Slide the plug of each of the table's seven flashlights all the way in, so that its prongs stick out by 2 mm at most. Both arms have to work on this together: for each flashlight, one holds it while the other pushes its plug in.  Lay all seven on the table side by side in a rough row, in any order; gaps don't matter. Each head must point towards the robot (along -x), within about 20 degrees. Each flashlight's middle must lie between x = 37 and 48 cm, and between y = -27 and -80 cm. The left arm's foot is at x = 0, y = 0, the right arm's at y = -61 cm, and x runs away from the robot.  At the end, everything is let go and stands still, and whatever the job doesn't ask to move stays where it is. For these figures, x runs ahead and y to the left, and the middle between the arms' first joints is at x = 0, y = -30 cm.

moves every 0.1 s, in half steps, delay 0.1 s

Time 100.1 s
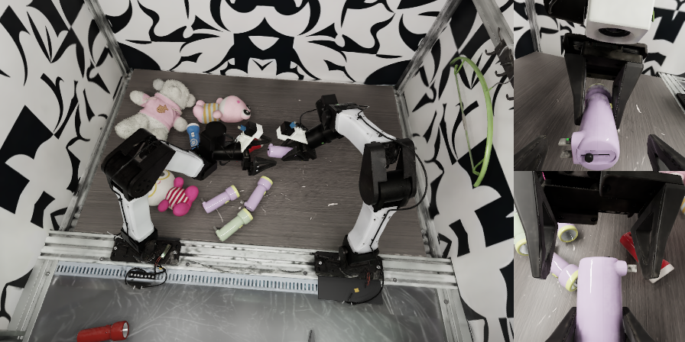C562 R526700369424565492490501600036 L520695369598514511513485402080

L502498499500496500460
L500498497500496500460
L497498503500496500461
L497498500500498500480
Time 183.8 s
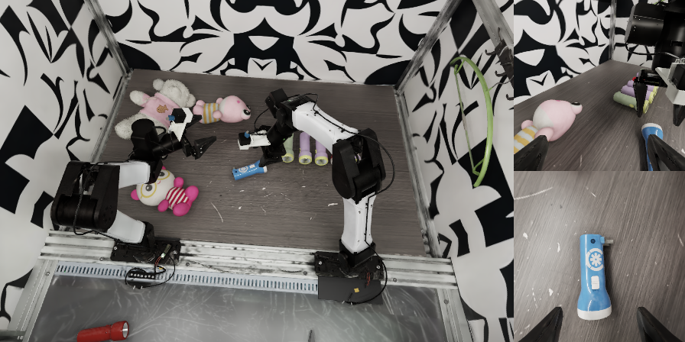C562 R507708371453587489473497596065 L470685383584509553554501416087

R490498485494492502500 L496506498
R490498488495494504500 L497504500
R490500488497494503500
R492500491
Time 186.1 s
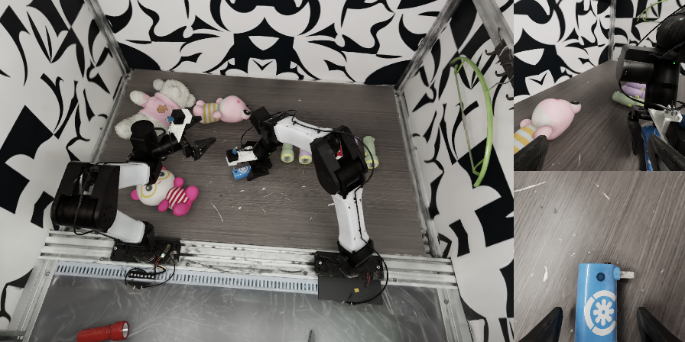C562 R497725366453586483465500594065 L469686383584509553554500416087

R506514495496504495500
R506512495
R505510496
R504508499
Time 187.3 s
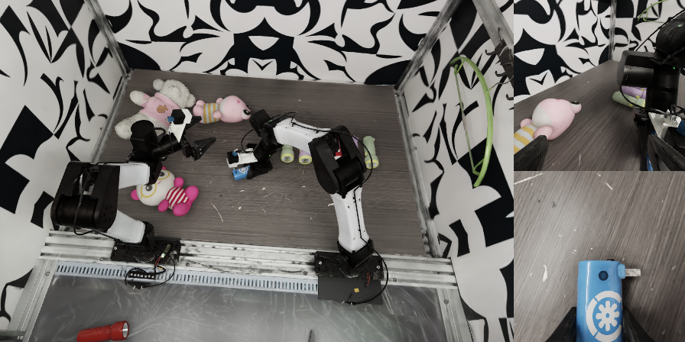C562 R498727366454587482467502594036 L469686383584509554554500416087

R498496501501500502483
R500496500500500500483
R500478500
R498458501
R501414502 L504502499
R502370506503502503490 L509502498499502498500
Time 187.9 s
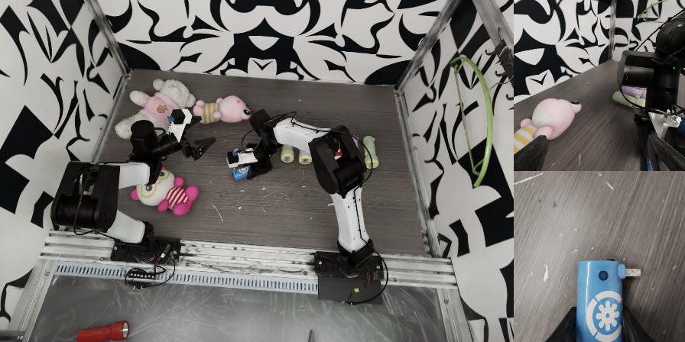C562 R499726365455587481467504594036 L469686383584509554554500416087

R546354512501512523490 L553512483494516499500
R594358514498522538490 L596520469492530499500
R642386513488532551490 L644526452489544499500
R662414518484536559490 L663522450490550498500
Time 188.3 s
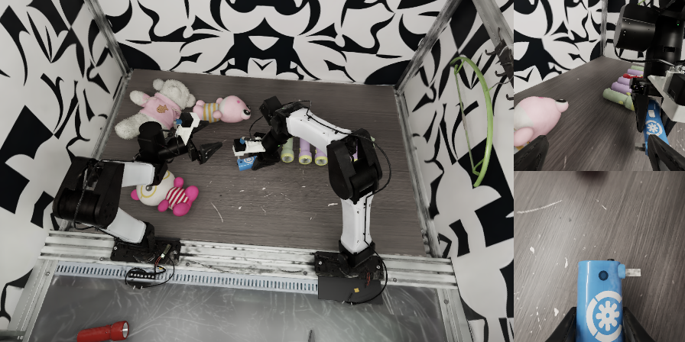C562 R506710367446583485475501597036 L478690379588512545546495411087

R610440508489522553490 L659512458493548498500
R556450496496508542490 L649506461495544497500
R504452492502496532490 L606496475498530494500
R488454489505494525490 L570494484499520496500
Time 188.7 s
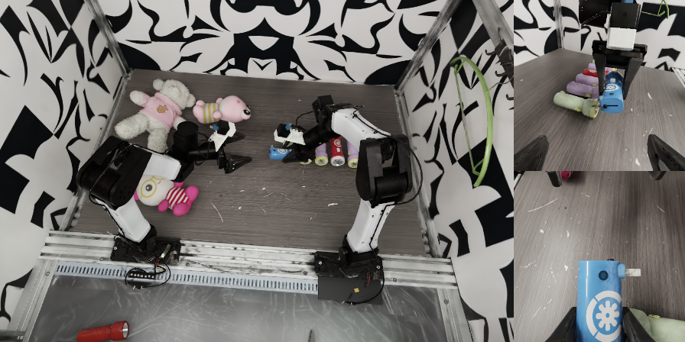C562 R527705370429570491491505600036 L505696371597516517519488402087

R492458494504496517490 L533488493501510494500
R493462495504496515490 L518482500503506495500
R495464497504498512490 L513482500503504495500
R496466498504498512490 L513484500503504495500
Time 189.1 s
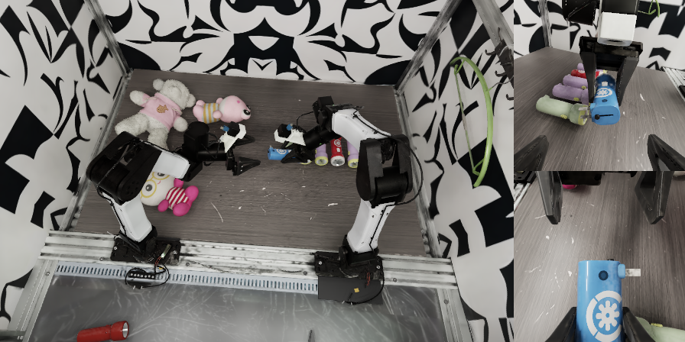C562 R526704369427567489490504599036 L507697370598516514517487402087

R497470500505498509490 L513484500505504496500
R500478500502500506490 L513484500505504496500
R501488504 L510486500505504496500
R502494506 L507490496
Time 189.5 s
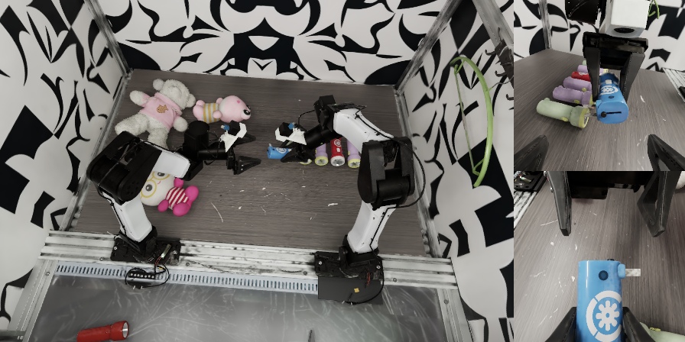C562 R526701368424565489489503599036 L508695371598514514516488402087

R501496507 L505496496
R501498504 L502498496
hold
hold
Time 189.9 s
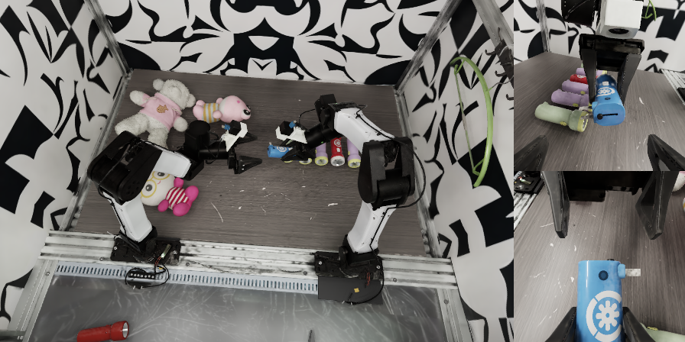C562 R526700369424564490489502599036 L509695370598514513515488402087

hold
hold
L516500500494498499500
L530500499486496499500
L551502502483494498500
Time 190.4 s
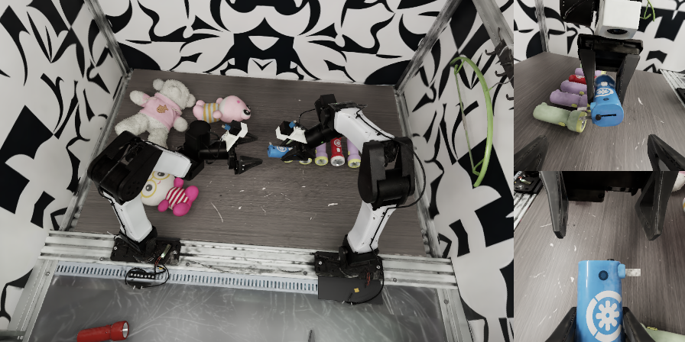C562 R526700369424564490489502599036 L510695370598513512514487402087

L563504508480492498500
L548506515486490499500
L531504516492490499500
L510502510496490501485
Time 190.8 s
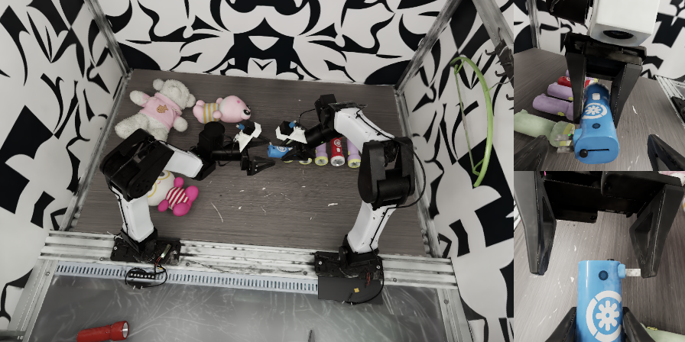C562 R526700369424564490489502599036 L520696368599514510513479403087

L504498505498490501485
L501496502500492500460
L498496501500494500460
L497496500500496500460
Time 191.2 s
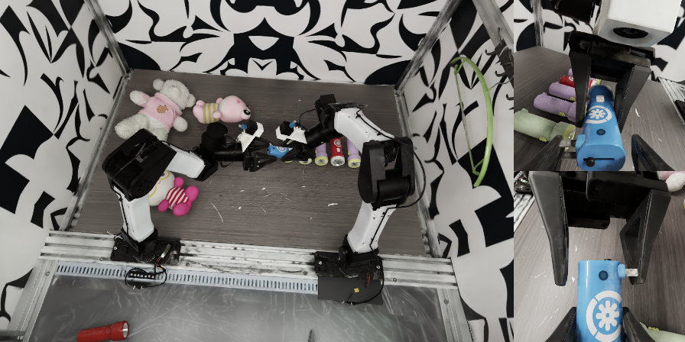C562 R526700369424564490489503599036 L521696369598514513516478404038

L496496501500496500479
L494498502500496500482
L494498502500496500482
L494498502500496500482
L496498501
L496498501
L496498501
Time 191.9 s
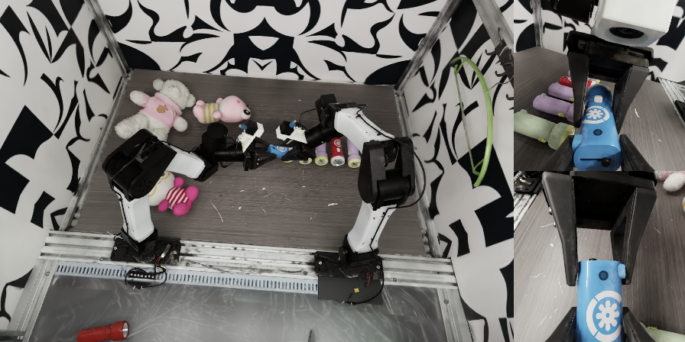C562 R526700369424564490489503599036 L521696369598514513516478404036

L496498501
hold
hold
hold
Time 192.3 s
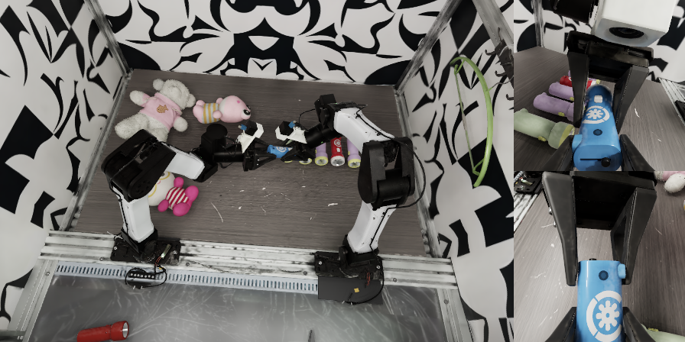C562 R526700369424564490489503599036 L521696368598514513516478404036

hold
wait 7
L500498500500500500540
L500498500500500500540
L476496496501500502540
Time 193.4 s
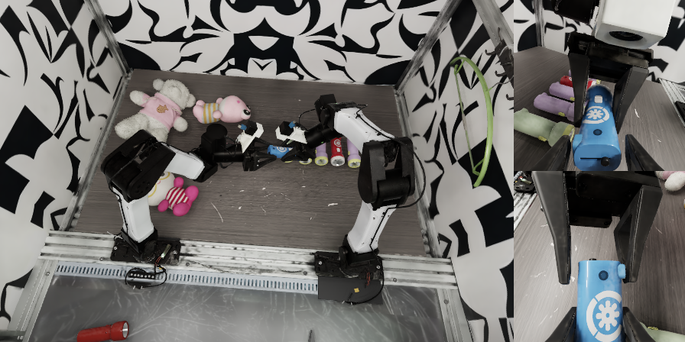C562 R527700370425566491490502599036 L520695369598513515517478404074

R492498496 L452500492501502502513
R487500506496516501490 L415496494505500503507
R485504517493536498490 L392488498511500501500
R482510538488572492490 L373474505524496504500
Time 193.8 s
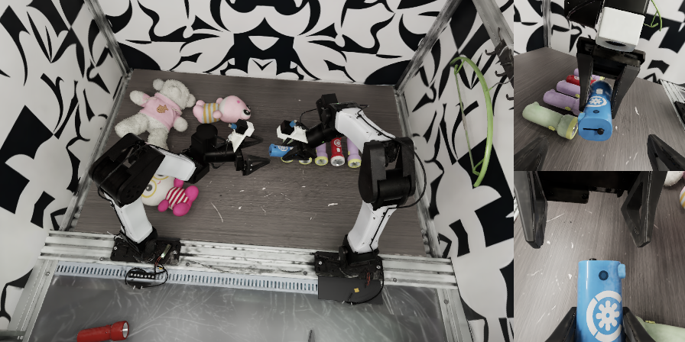C562 R527701371425566495497504600036 L509692369597513519522478405087

R477510557486598486490 L367466511536494507500
R472508577486616483490 L390472510535496508500
R475508595488630482490 L417486503529500510500
R484512604489638483490 L461508493515508509500
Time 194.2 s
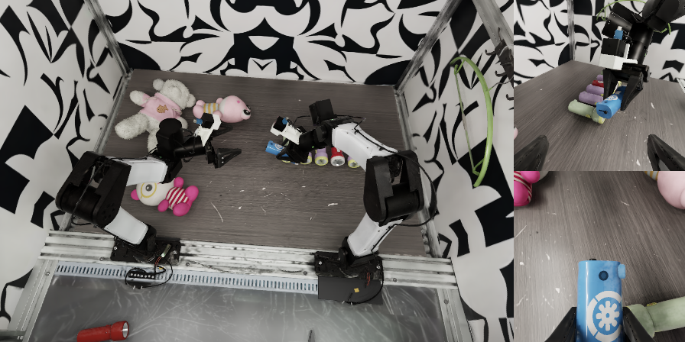C562 R523704376438576520542511590036 L489683373595509530531496405087

R491514603489642483490 L486522486504510507500
R497516601490646482490 L500524487499510506500
R499518604489646480490 L501520489498508504500
R505534591492634481490 L501516492500506503500
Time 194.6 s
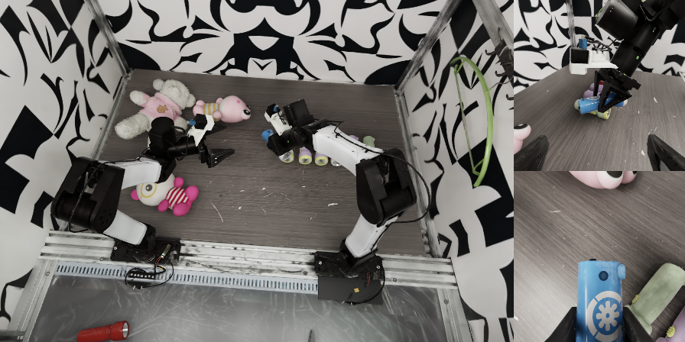C562 R519707388470585544589508546036 L487684373595510529529499404087

R514554571492620481490 L501516494500506503500
R526580538495588484490 L501514494500506503500
R526594520497558487490 L499512498
R521586506501532492490 L498512501
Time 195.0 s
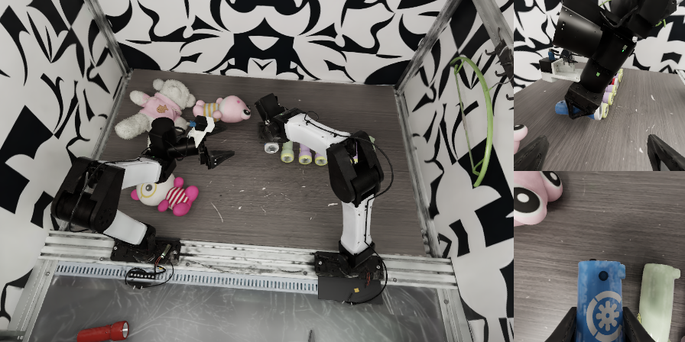C562 R520717396498589546600502501036 L487685371596511526526500404087

R511574507505518493490 L500508503
R502554509507510496490 L500502503
R497538513510506497490
R496522511509502498490
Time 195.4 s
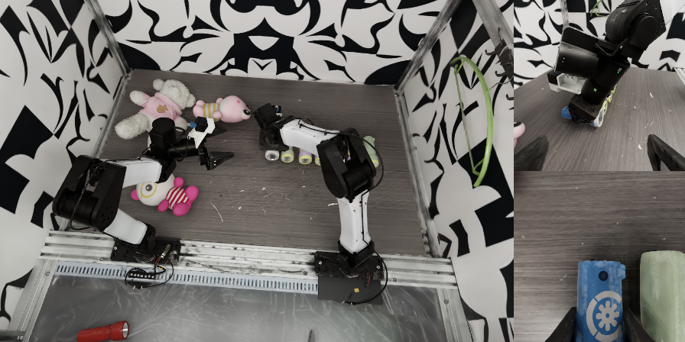C562 R522725396502589545600501493036 L487686371596512526526499403087

R496516511507502496490
R496516508506500495490
R497518505506500495490
R497518505505500493490
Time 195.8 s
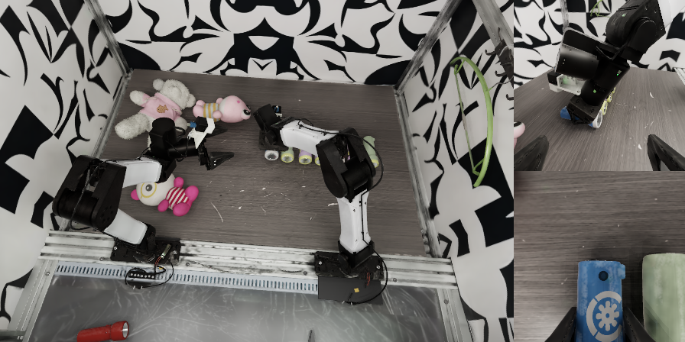C562 R521725396502589546600502493036 L487686371596512526526499403087

R498518504505500493490
R498516501503500495490
R500510500
hold
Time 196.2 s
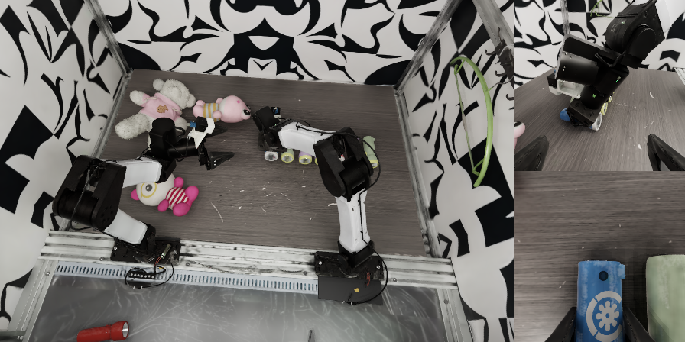C562 R521727397504588548600500493036 L487686371596512526526499403087

hold
hold
hold
R500502497497500500515
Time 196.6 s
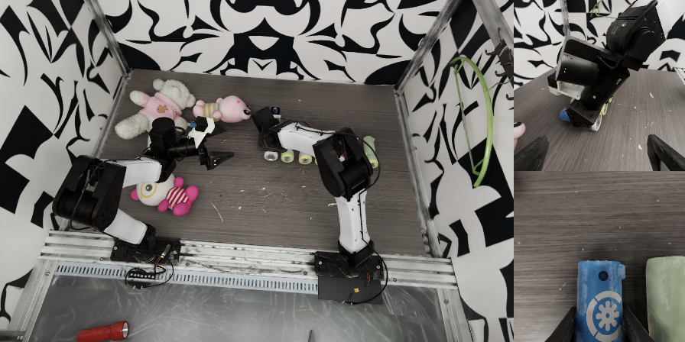C562 R521727397504587549600499493036 L487686372596512526526499403087

R499502498497500500515
R500500500499500498513
R499500498
hold
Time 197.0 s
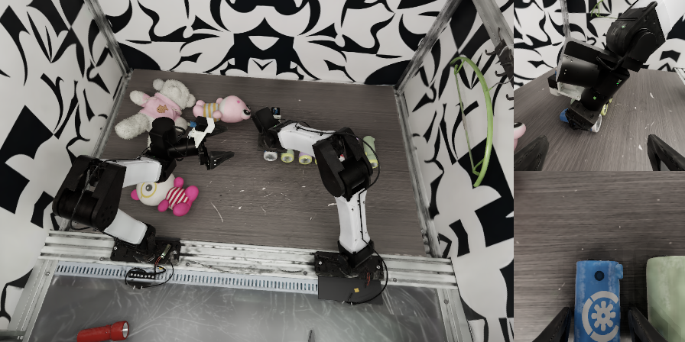C562 R521727397504587549600499493050 L487686372596512526526499403087

hold
R500480500
R501462502
R500420500
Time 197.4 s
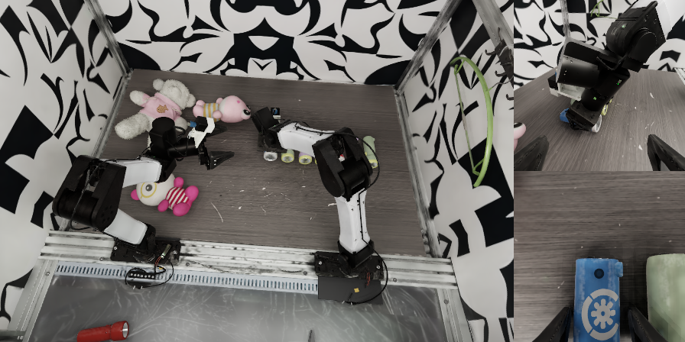C562 R521726397505588548600498493050 L487686372596512526526499403087

R503384497
R518362465503500503538
R534350431504500505538
R548366401503500503521
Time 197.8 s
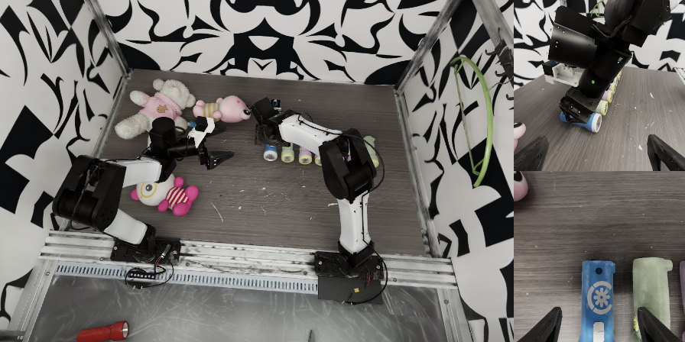C562 R522711395505587548600499493087 L487686372596512526526499403087

R556394385
R546442411
R535474438
R520492468
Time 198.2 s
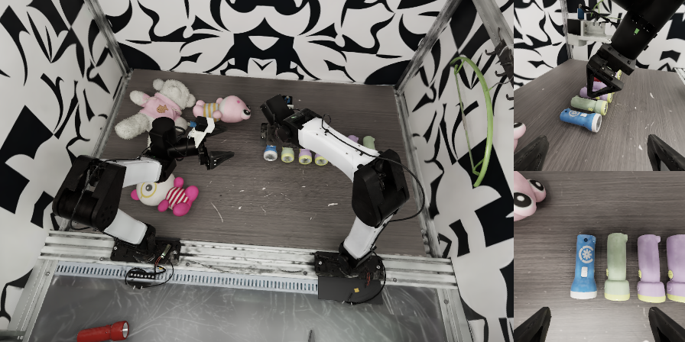C562 R528697382503587549600500494087 L487686372596512526526499403087

R515500480
R510492487
R507490489
R507490489
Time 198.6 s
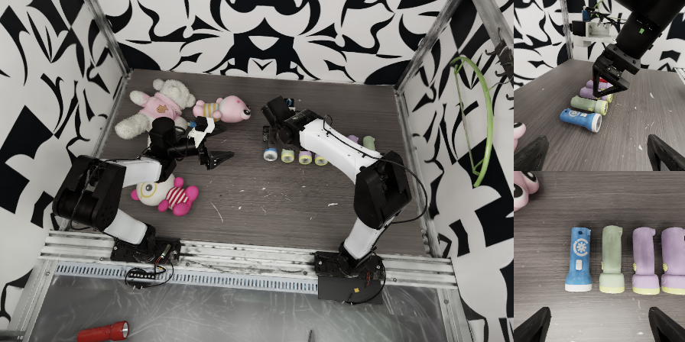C562 R529698381505588547600498494087 L487686372596512526526499403087

R508490491
R506490492
R502488496
R502492499
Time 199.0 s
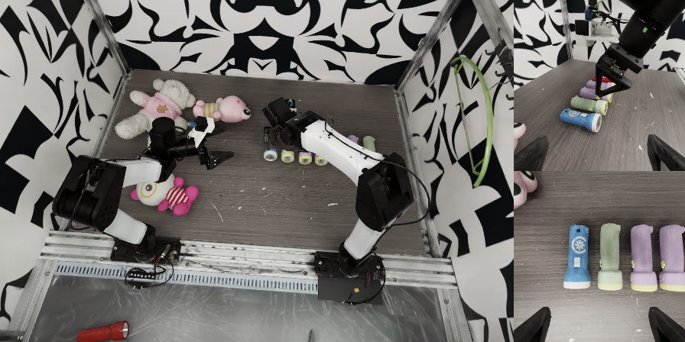C562 R530697379504588548600499493087 L487686372596512526526499403087

hold
hold
hold
hold
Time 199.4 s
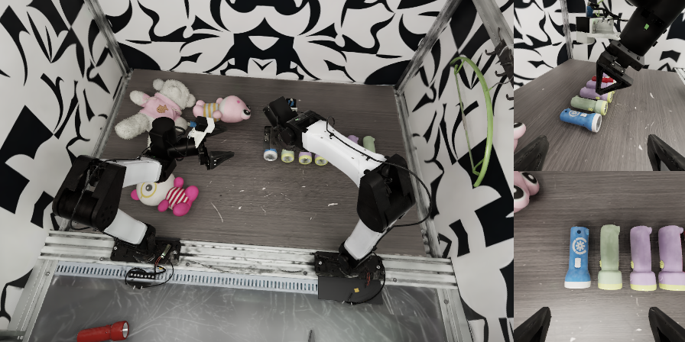C562 R530696379504588548600499493087 L487686372596512526526499403087

hold
hold
hold
hold
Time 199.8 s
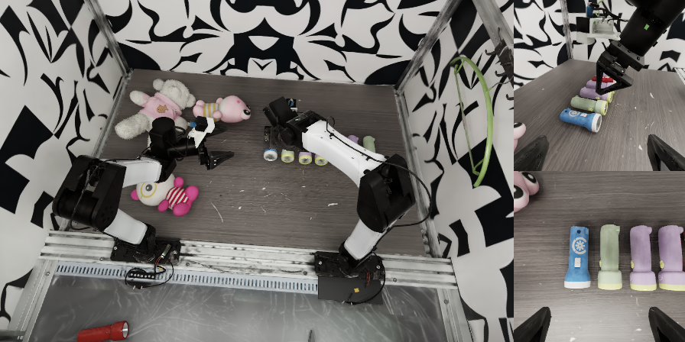C562 R530696379504588548600499493087 L487686372596512526526499403087

hold
hold
hold
hold
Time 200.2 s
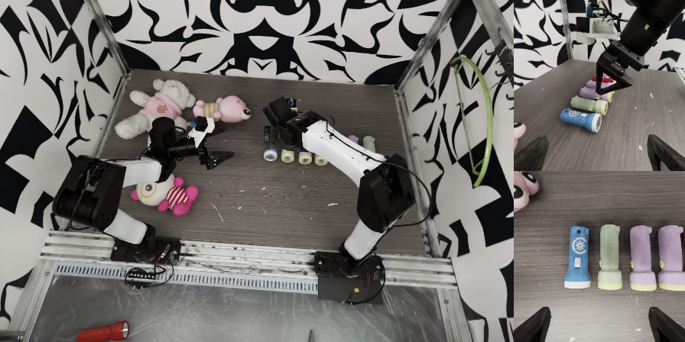C562 R530696379504588548600499493087 L487686372596512526526499403087

hold
hold
hold
hold
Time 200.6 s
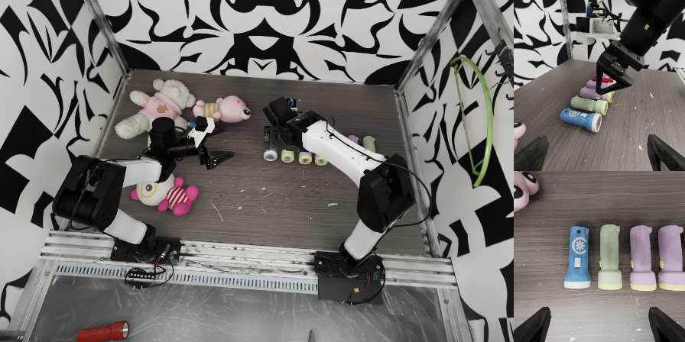C562 R530696379504588548600499493087 L487686372596512526526499403087

done
